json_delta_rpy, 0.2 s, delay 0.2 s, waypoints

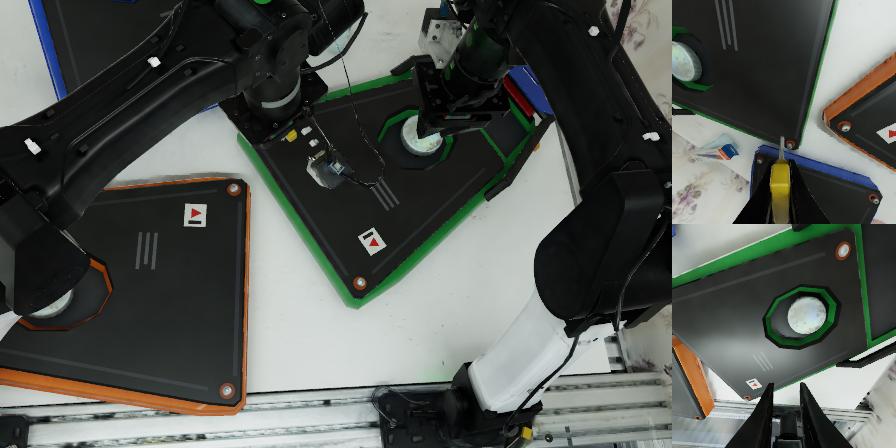R 340 -266 153, -1 2 -100, 8 -100 -2, 27. L 344 -76 140, 17 -17 -97, -57 78 -24, 12. Camera -11 -5 735, 35 -20 -92, -7 -98 19

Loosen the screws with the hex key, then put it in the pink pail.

{"right": {"position": {"x": -2.0, "y": -6.1, "z": -4.9}, "rotation": {"roll": -1.0, "pitch": -0.1, "yaw": 0.4}, "grip": 0.29}, "left": {"position": {"x": -2.2, "y": 1.9, "z": -4.4}, "rotation": {"roll": 0.8, "pitch": 0.3, "yaw": -0.2}, "grip": 0.00}}
